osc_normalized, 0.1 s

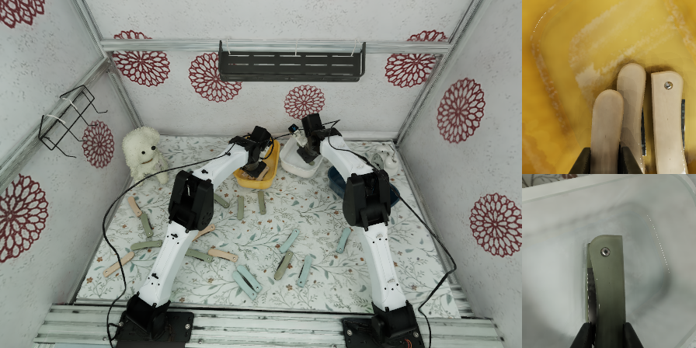R 605 -158 72, 57 -3 -82, 54 -73 41, 25. L 540 74 39, 46 6 -89, -51 -80 -31, 22. Camera -102 6 792, 63 3 -77, 3 -100 -1

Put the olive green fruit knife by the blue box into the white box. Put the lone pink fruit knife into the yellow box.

[0.015, -0.002, -0.030, -0.002, -0.007, 0.002, 1.00, 0.007, -0.001, -0.023, -0.003, -0.007, -0.003, 1.00]
